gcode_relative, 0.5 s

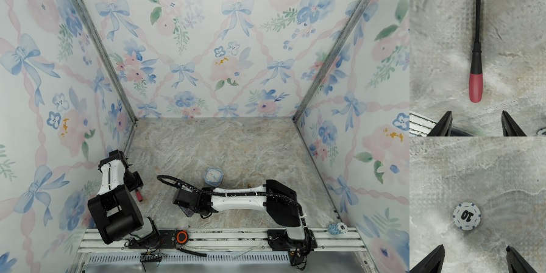R 146 150 56, 35 31 -89, 71 -70 3, 61. L 195 414 80, -3 0 -100, 58 -82 -1, 52. Camera -122 73 875, 63 0 -77, 0 -100 0

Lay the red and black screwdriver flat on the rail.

T1 G91 G1 X0.4 Y0.2 Z-0.7 A0.0 B0.0 C0.2 S61.5
T2 G91 G1 X-0.1 Y0.8 Z-0.2 A0.0 B0.0 C0.0 S52.5
